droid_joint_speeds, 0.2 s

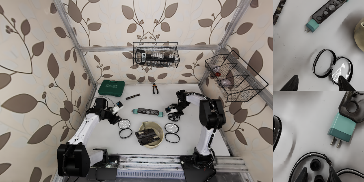R joints 4 115 76 -55 -25 -104, 336 -201 41, -8 43 -90, 96 29 5, 32. L joints -2 69 49 -46 28 45, 266 218 150, 36 -48 -80, -79 -61 1, 62. Camera -145 48 887, 66 4 -75, 1 -100 -4

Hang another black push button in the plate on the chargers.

[-0.01, 0.08, -0.03, 0.04, 0.01, 0.04, 0.67, 0.00, 0.00, 0.00, 0.00, 0.00, 0.00, 0.32]
